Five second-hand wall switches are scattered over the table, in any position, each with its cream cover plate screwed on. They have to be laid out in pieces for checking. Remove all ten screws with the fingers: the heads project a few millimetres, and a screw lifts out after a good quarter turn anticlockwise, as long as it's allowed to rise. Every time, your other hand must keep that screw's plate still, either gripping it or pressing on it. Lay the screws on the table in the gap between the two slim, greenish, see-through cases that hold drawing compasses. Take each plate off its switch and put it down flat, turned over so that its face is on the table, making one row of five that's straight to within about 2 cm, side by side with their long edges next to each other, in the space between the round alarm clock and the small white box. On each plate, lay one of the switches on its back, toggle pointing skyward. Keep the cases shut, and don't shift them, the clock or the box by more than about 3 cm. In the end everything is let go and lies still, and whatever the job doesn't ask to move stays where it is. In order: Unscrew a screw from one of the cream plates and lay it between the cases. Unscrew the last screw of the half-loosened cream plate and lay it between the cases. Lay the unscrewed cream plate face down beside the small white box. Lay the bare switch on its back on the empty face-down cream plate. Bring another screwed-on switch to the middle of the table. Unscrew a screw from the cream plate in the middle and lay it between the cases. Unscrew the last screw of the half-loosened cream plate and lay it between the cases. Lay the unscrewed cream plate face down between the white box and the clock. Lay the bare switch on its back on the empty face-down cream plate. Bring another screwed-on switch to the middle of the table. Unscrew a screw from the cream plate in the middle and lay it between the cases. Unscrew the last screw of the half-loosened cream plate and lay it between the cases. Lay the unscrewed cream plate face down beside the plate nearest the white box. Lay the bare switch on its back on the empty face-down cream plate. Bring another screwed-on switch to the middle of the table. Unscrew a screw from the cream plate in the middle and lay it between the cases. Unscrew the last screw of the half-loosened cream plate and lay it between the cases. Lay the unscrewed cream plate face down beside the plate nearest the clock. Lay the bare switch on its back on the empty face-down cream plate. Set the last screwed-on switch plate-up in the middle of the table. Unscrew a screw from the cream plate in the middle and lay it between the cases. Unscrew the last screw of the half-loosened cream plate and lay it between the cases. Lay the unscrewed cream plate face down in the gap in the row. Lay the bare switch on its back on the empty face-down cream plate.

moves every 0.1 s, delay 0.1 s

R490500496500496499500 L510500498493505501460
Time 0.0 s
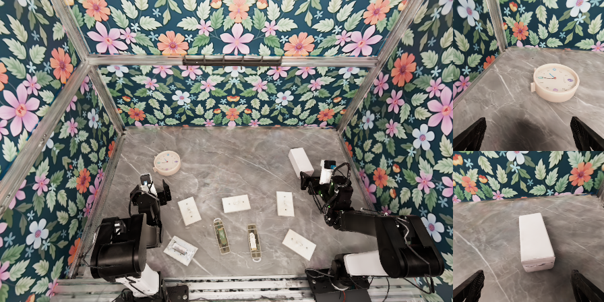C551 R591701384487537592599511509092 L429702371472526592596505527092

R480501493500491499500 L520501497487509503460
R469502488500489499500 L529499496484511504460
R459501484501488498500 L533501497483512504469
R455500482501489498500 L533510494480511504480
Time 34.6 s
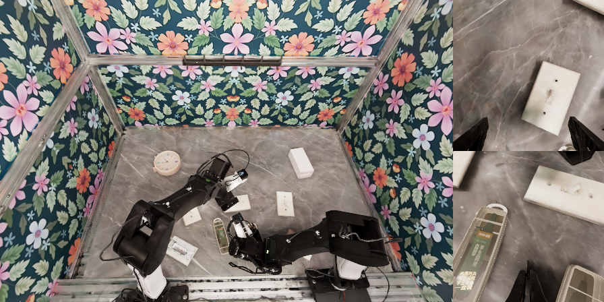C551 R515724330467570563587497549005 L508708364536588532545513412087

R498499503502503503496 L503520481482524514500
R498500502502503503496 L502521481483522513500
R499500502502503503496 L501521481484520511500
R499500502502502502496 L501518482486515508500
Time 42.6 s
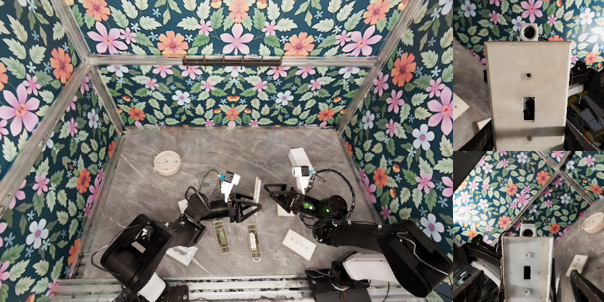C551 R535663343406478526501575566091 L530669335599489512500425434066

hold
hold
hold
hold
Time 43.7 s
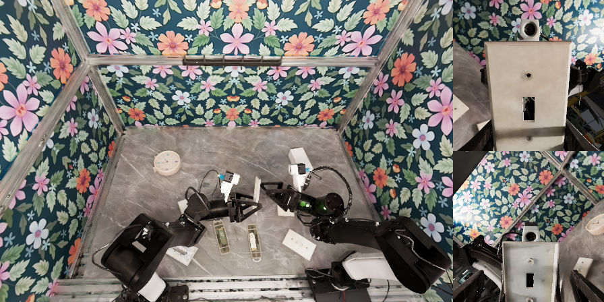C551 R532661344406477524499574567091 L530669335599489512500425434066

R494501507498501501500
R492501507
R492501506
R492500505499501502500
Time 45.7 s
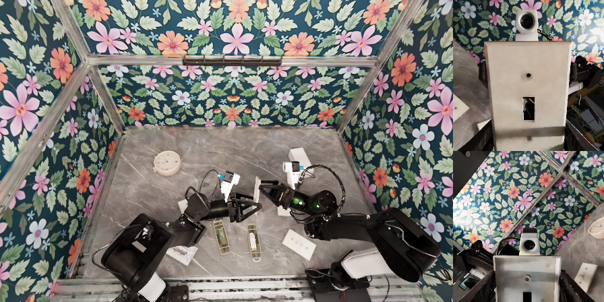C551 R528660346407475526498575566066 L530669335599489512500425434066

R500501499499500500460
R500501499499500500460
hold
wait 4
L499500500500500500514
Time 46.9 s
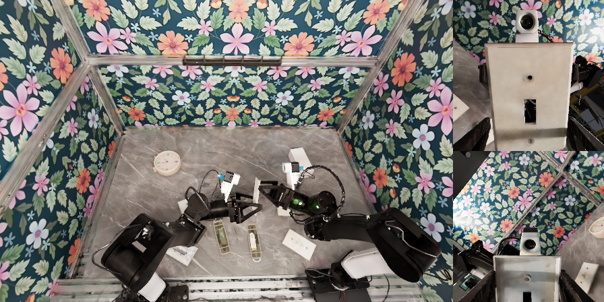C551 R527660346407475526498576565066 L530669335599489512500425434086

R518505497 L480502498
R525514504497502491490 L469507498502495504500
R526521512495503485490 L462510498503491509500
R517519510495501486490 L472505496504493508500
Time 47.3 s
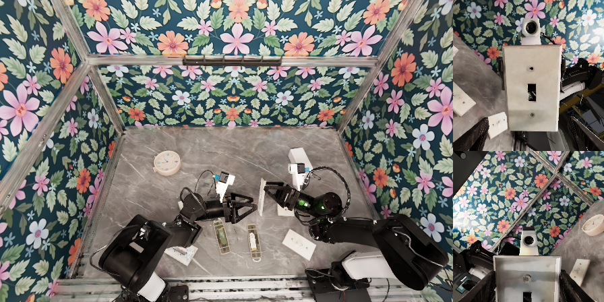C551 R535662348407480531505577564066 L523671336598492516505425434086

R510528515493500483490 L474512500505492511500
R506535523491500480490 L473527505502489515500
R505526521494500483490 L476529505499490514500
R506523524495501483490 L475530506501489515506
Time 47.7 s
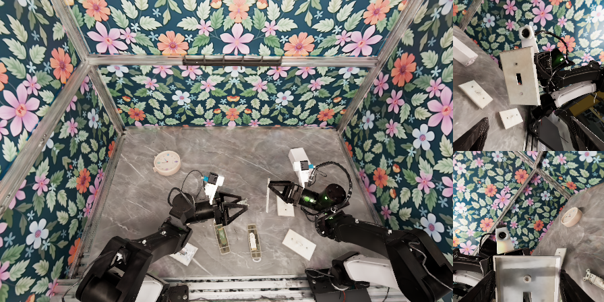C551 R539670354407497537520580556066 L516672336597500524518431430086

R506526526494501481490 L473533509502487517506
R504520521496500484490 L476530508500488515500
R506524525495501482490 L474531509501487516500
R507530527493502480490 L472534510502485517500
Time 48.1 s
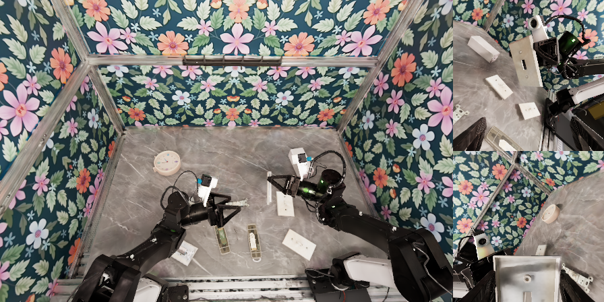C551 R540674361409512539532580551066 L510677339594511533532436430091

R506524524494502484490 L476530509501487514500
R508525526494503483490 L474532509502486515500
R510528528493503481490 L471532511503485517500
R509522525495502484490 L474527509503487514500
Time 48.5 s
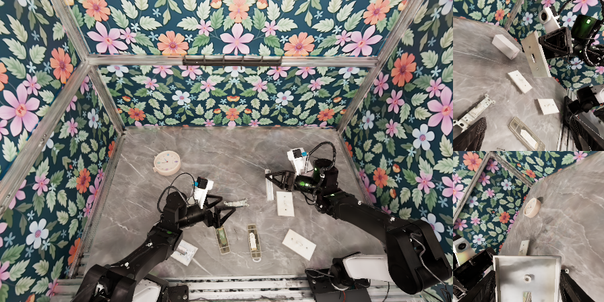C551 R542681368414530541547577544066 L504684342587522544548444433091

R510523528495503483490 L472527509503486515500
R511527528494503481490 L470529510504485517500
R509521525495503485490 L474525508503487514500
R511523527495503483490 L472526509504486515500
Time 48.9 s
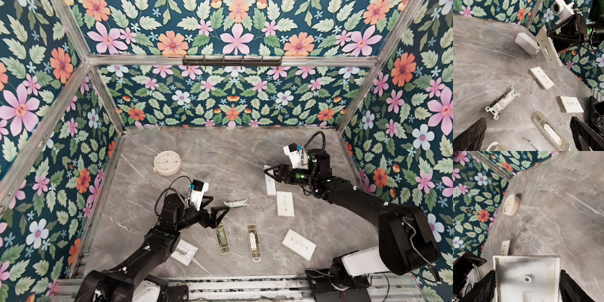C551 R544688377422546541561571536066 L498691345577532555563454438091

R513525529494504481490 L469528510504485516500
R510519526495503485490 L473523508503487514500
R511522527494503484490 L470525510504486515500
R513526527493504482490 L468527511505485517500
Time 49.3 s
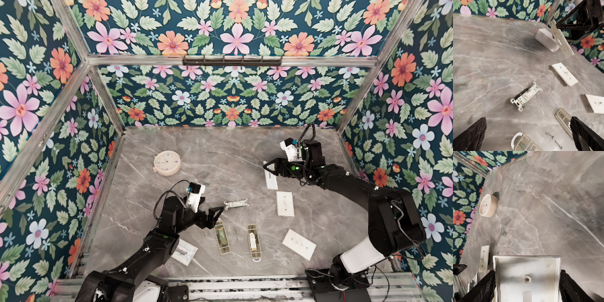C551 R547694385432561542573562529066 L492696348566539565575466444091

R510520525494503485490 L472524509503487514500
R511523526494503483490 L471523510504486515500
R513525527492503481490 L469520513507484516500
R510520524494502485490 L474517510506487513500
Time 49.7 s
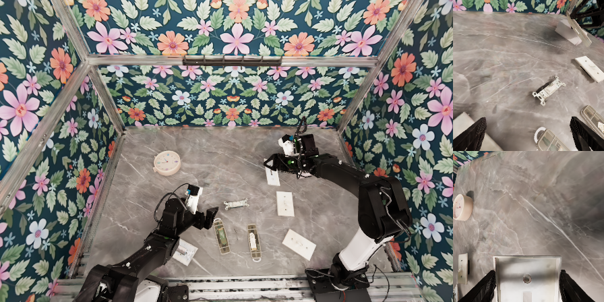C551 R550701395447575541585549520066 L484704351550546573586480453091

R511524524493503484490 L477514507506486514500
R512528522491503482490 L481506508508485515500
R508522521493502485490 L485504506507487513500
R509526522492502483490 L486504503505490509500
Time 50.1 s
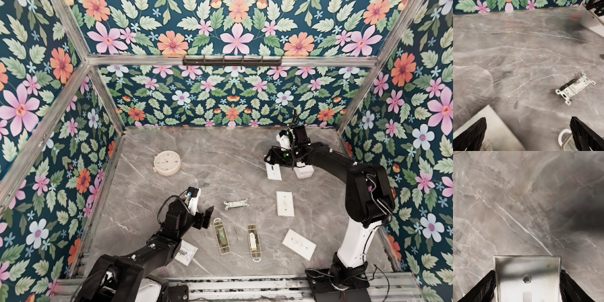C551 R553706403460583539592538514066 L481708353537549579592493461091

R512529521490503481490 L486502501503492505500
R509524518492502485490 L490501500502495502500
R510528515491503484490 L493502498502497501500
R511529508490503485490 L495502498
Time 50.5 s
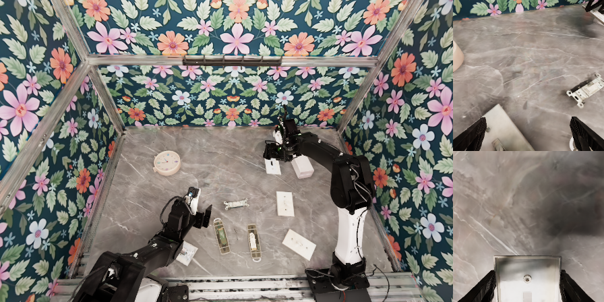C551 R555713411476591534597523507066 L478708354529548582594499467091

R508527513491502485490 L496501498
R508523507492502489490 L498499500
R508522501492502489490
R507520498492502489490
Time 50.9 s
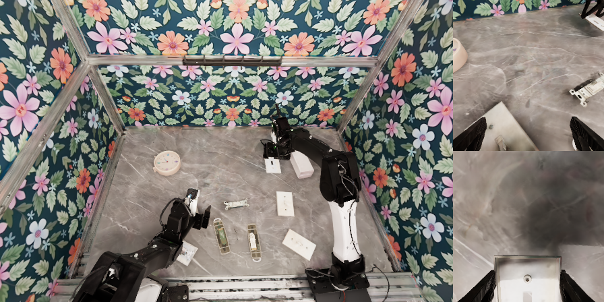C551 R556718416487594531599512504066 L477709353528548583595500468091

R504520500493502490490
R503520499493502491490
R504519496493502493490
R505518496495502495490
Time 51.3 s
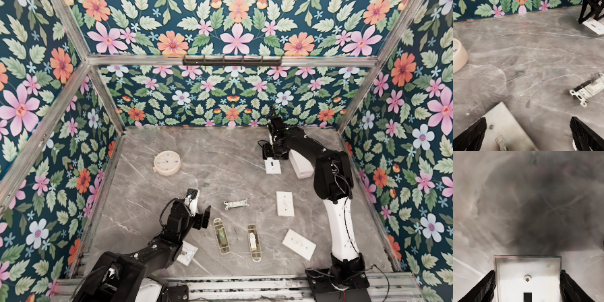C551 R557722417497596527600502503066 L477709353528547583595500468091

R504517496496501497490
R502518497496501498490
R501518497496501499490
R501518497496500499490
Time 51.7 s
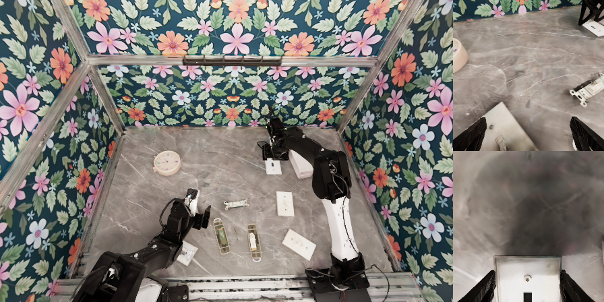C551 R558723417499596527600501502066 L477709353528547583595500468091

R501515497497500499490
R500513497
R500513497
R500513497497500499490
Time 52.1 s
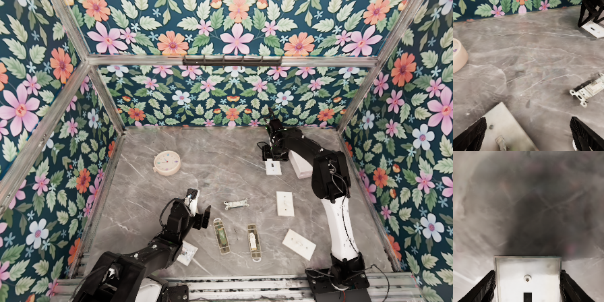C551 R558724417499596526600500501066 L477709353528547584595500468091

R501512497497500499490
R501509497
R500503499
hold
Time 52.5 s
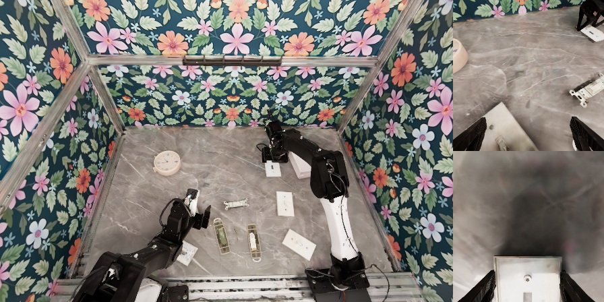C551 R558727416500597524600499502066 L477709353528547584595500468091

hold
R500499499500500500514
R500498500
R500498500499500500513
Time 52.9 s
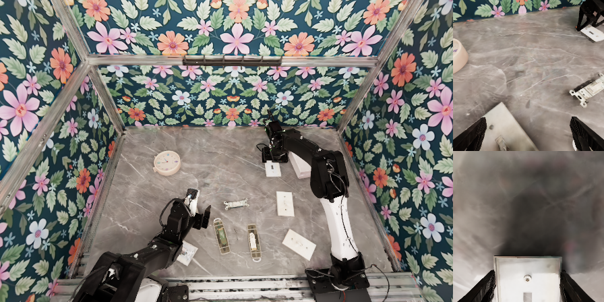C551 R558727416500597524600499502078 L477709353528547584595500468091

R500497500
R500488500
R500480500
R499473501501499501500
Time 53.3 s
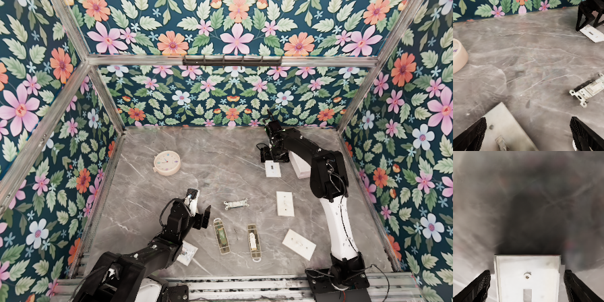C551 R558726416501597523600499502079 L477709353528547584595500468091

R498469502501498501500
R492468495502490502500
R486467487503483504500
R480471477504476505500
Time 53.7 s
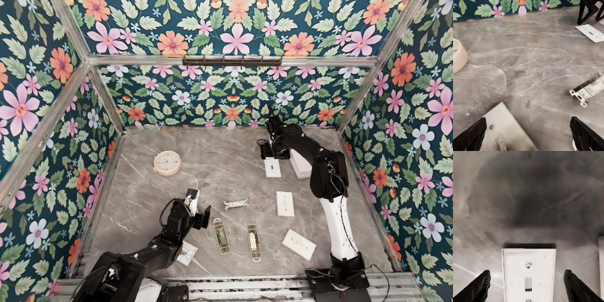C551 R557722415500598522600498506079 L477709353528547584595500468091

R475468474506473507500
R471467478509472508500
R470470481510472509500
R470475480509471509500
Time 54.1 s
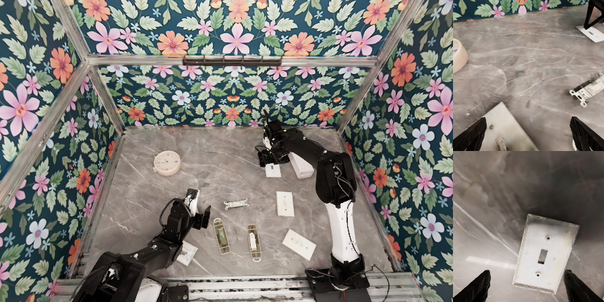C551 R552718406493598521596501527079 L477709353528547584595500468091

R471478479509471510500
R471478479509471510500
R470477478509471510500
R469476478510471511500
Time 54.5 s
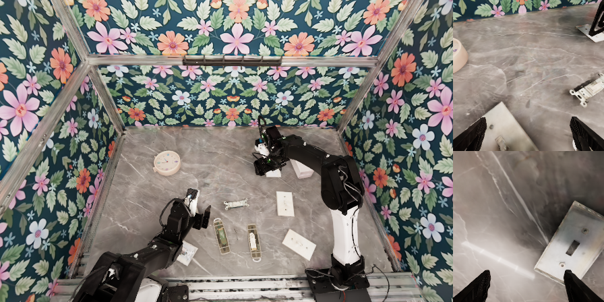C551 R544717396481596519585506553079 L477709353528547583595500468091

R469476477510471511500
R469477475509471511477
R469477476509471511477
R469478475509470511488
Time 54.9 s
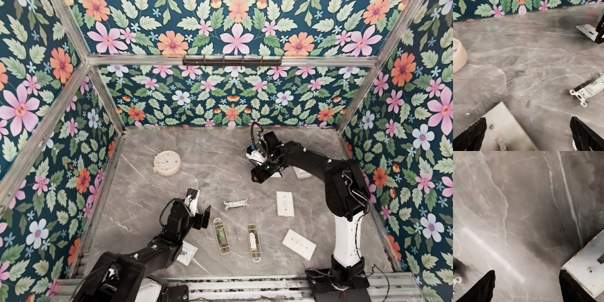C551 R537716387471594516568508573057 L477709353528547583595500468091

R470478473508470510500
R471478472508470510500
R471478472508471511500
R472479470507471511500
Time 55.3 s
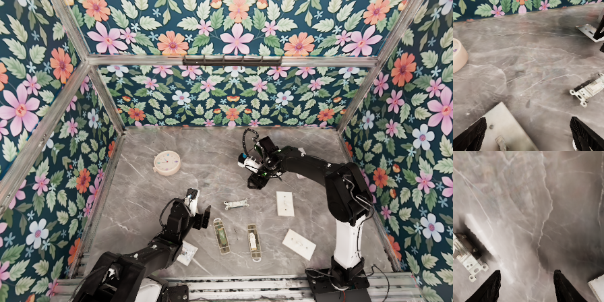C551 R530715380464593511548508587057 L477709353528547583595500468091

R472480470507471511500
R472481470507471511500
R472482468507471511500
R474484470506472511500
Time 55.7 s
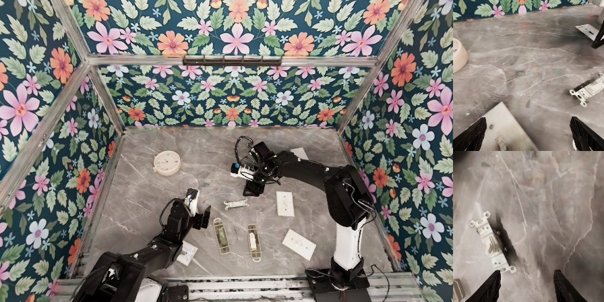C551 R522714369457590502521508598057 L477709353528547583595500468091

R476486473506474511500
R480486478505478511500
R485492483504481510500
R488495487504483509500
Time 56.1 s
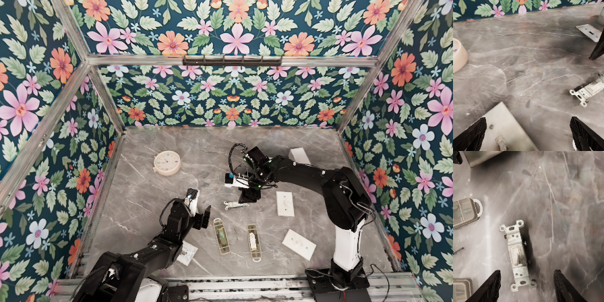C551 R517714363453588495500505600057 L477709353528547583595500468091

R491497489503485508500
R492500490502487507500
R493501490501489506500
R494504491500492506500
